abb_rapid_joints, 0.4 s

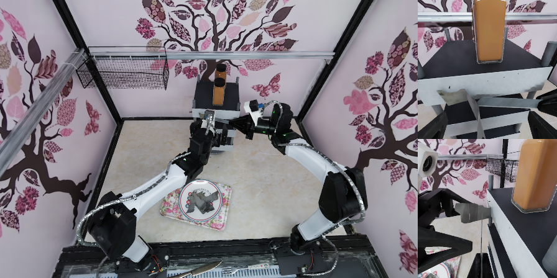R joints 12 94 72 14 -59 -5, 404 -71 322, 31 95 -8, 95 -32 -2, 2. L joints -45 90 70 12 -25 -4, 403 11 321, 94 -32 -12, -32 -95 -1, 93. Camera -112 80 870, 62 -7 -78, -9 -100 2
T_ROB_R: MoveAbsJ [12.0,93.8,71.8,14.1,-59.3,-5.3], vmax, fine, tool0;
T_ROB_R: g_MoveTo 1.7;
T_ROB_L: MoveAbsJ [-45.4,90.2,69.6,12.3,-25.0,-4.2], vmax, fine, tool0;
T_ROB_L: g_MoveTo 93.0;

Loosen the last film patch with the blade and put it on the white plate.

T_ROB_R: MoveAbsJ [12.0,93.8,71.8,14.1,-59.2,-5.4], vmax, fine, tool0;
T_ROB_R: g_MoveTo 0.0;
T_ROB_L: MoveAbsJ [-44.9,89.3,69.2,12.0,-24.2,-4.4], vmax, fine, tool0;
T_ROB_L: g_MoveTo 52.5;
